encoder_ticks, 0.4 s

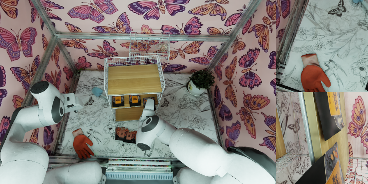R joints 0 -13 45 -154 -104 136 102, 389 -49 254, 91 -14 -39, 38 -7 92, 20. L joints 12 -39 7 -158 5 119 41, 312 411 318, 0 0 -100, 33 -94 0, 78. Camera 0 20 1133, 49 0 -87, 2 -100 1
2052,1905,2559,293,863,3599,3213,20,2186,1605,2124,253,2099,3400,2515,78

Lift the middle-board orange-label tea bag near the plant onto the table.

2066,1813,2531,277,922,3672,3140,0,2186,1605,2124,253,2099,3400,2515,78
